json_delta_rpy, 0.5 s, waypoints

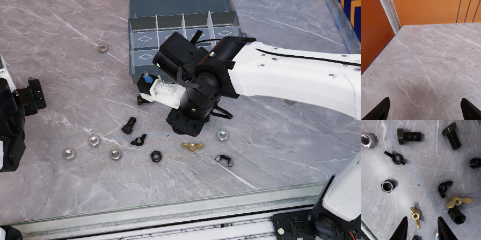R 238 -46 80, 16 23 -96, 85 -53 1, 40. L 385 332 78, 89 25 -37, 22 -97 -13, 95. Camera -101 6 706, 48 -7 -87, -14 -99 0

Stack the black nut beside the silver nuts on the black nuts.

{"right": {"position": {"x": -39.1, "y": 60.3, "z": -32.6}, "rotation": {"roll": 0.1, "pitch": 0.2, "yaw": 10.7}, "grip": 0.43}, "left": {"position": {"x": 0.1, "y": 0.1, "z": 0.2}}}
